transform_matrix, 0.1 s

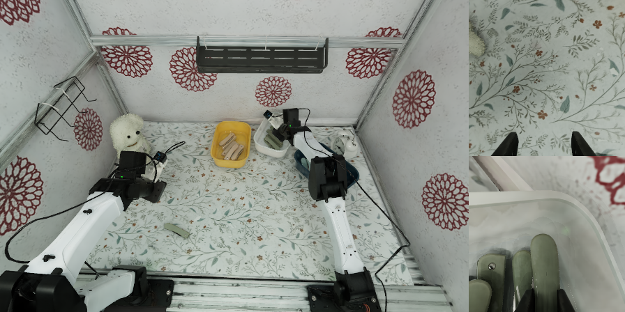R 698 -178 42, 79 13 -60, 53 -63 57, 22. L 297 292 137, 56 -2 -83, -33 -92 -21, 45. Camera -102 6 792, 63 3 -77, 3 -100 -1
right matrix: 0.304 0.527 0.793 0.698 0.763 -0.633 0.128 -0.178 0.570 0.567 -0.595 0.042; gripper: 0.022
left matrix: 0.756 -0.333 0.564 0.297 -0.394 -0.919 -0.016 0.292 0.524 -0.210 -0.826 0.137; gripper: 0.045

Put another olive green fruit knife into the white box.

right matrix: 0.303 0.527 0.794 0.698 0.763 -0.633 0.129 -0.177 0.571 0.567 -0.594 0.047; gripper: 0.046
left matrix: 0.755 -0.333 0.565 0.297 -0.393 -0.919 -0.016 0.292 0.525 -0.210 -0.825 0.137; gripper: 0.046
